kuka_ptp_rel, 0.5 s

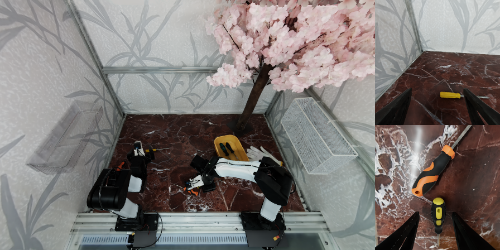R joints 55 104 62 -42 -6 -50, 172 -27 28, -4 14 -99, 96 27 0, 59. L joints -3 89 11 65 -16 -1, 358 332 115, 95 22 -21, 22 -98 -4, 95. Camera -115 59 900, 64 0 -77, 0 -100 0

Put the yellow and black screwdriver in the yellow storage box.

R: PTP_REL {A1 0.13, A2 0.67, A3 -0.93, A4 1.62, A5 0.01, A6 0.10}
R: GRIP(59.6)
